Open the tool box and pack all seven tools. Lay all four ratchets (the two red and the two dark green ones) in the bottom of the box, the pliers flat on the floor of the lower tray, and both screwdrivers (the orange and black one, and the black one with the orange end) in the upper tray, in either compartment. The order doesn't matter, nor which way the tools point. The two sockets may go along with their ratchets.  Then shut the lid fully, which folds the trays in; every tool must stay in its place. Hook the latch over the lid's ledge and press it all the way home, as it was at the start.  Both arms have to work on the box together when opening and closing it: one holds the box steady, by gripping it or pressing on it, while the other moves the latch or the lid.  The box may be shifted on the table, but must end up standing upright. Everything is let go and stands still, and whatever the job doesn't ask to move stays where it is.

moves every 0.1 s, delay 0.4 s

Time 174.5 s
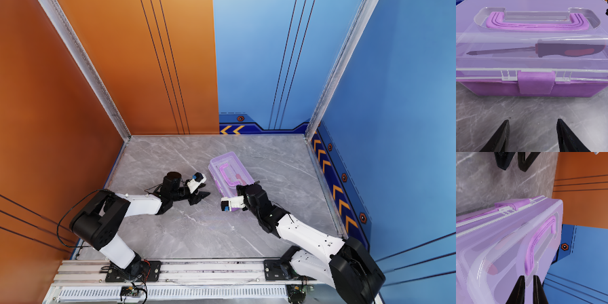C550 R511683356462547579488412546009 L473702363579545542548498412050

R501468495504500504500 L503501498
R500466497505501505500 L503501498
R499466497506501505500 L503501498
R499466497506501505500 L503501498
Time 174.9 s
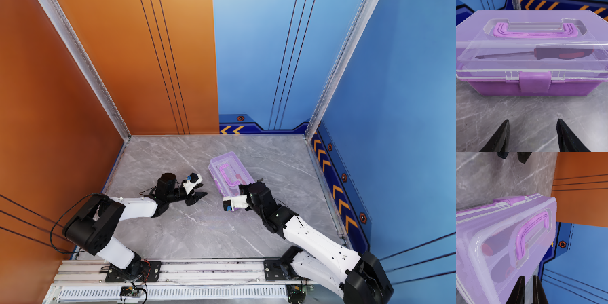C550 R514679353463550578486414548009 L474700362580542542547499412050

R500465498507501506500 L503501498
R500467500507501506500 L502501499
R499468502507501506500 L502501499
R498470504507501506500
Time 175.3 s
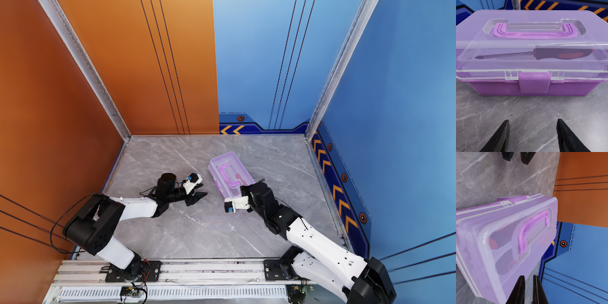C550 R515678350462551577485414549009 L474700362580542542547498412050

R498470504507501506500
R497470504507501506500
R497470504507501506500
R497469504507501506500
